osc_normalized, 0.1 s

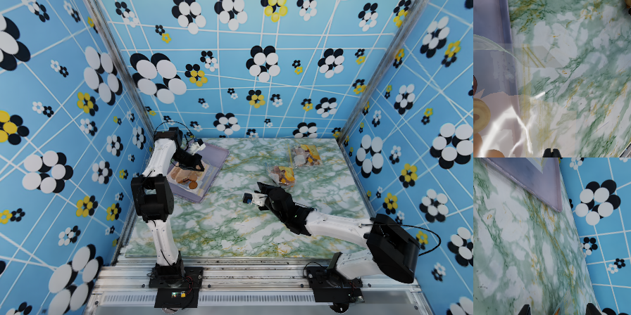R 309 -24 156, 82 42 -39, 52 -25 82, 39. L 406 230 164, 7 -56 -83, -39 -78 49, 2. Camera -117 67 886, 63 0 -77, 0 -100 -1

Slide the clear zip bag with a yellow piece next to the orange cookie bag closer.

[0.026, -0.008, 0.008, 0.070, 0.070, -0.122, 0.15, 0.053, 0.132, -0.022, 0.006, -0.012, 0.067, 1.00]
